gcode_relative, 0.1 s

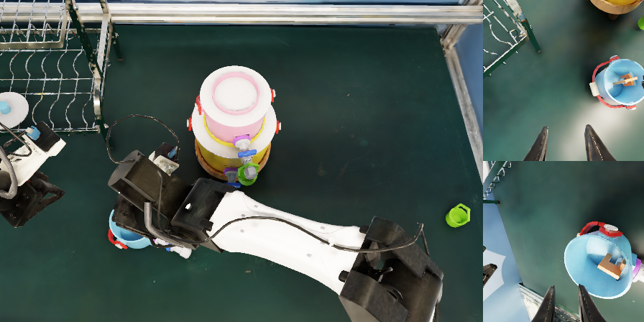R 253 153 122, 24 57 -78, -17 -77 -61, 24. L 291 279 150, 38 -40 -84, -69 -72 3, 37. Camera -4 4 866, 43 -6 -90, -3 -100 5

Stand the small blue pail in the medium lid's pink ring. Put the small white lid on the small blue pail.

T1 G91 G1 X-0.5 Y-0.8 Z-0.2 A-0.8 B-1.4 C3.0 S24.0
T2 G91 G1 X9.0 Y9.6 Z-2.4 A0.1 B-1.2 C3.4 S37.9
